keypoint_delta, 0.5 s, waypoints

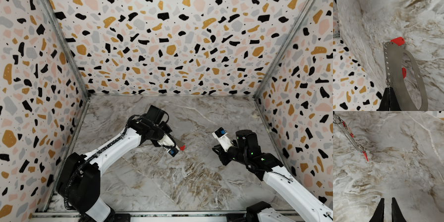R 241 725 386, -45 69 57, 78 0 63, 11. L 32 714 441, 54 77 34, -64 63 -43, 2. Camera 875, 2 77 64, 100 -2 0

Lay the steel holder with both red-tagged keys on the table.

R500500500503500503496500497 L504494505507494505502499500
